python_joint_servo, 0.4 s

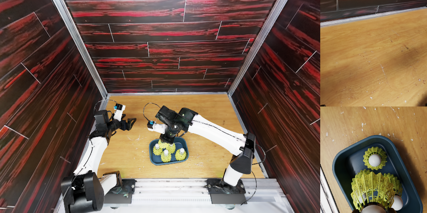R joints 57 101 102 -71 -6 -13, 197 38 227, 8 33 -94, 95 -31 -3, 25. L joints 9 65 42 -11 39 11, 340 249 217, 73 -53 -43, -50 -84 19, 85. Camera -118 45 884, 63 2 -77, 0 -100 -2
right.servo_j([0.998, 1.764, 1.775, -1.241, -0.102, -0.220])
right.gripper.move(0.025)
left.servo_j([0.153, 1.135, 0.730, -0.184, 0.684, 0.188])
left.gripper.move(0.085)

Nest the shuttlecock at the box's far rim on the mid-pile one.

right.servo_j([0.984, 1.773, 1.772, -1.227, -0.082, -0.224])
right.gripper.move(0.019)
left.servo_j([0.154, 1.141, 0.710, -0.200, 0.669, 0.187])
left.gripper.move(0.086)
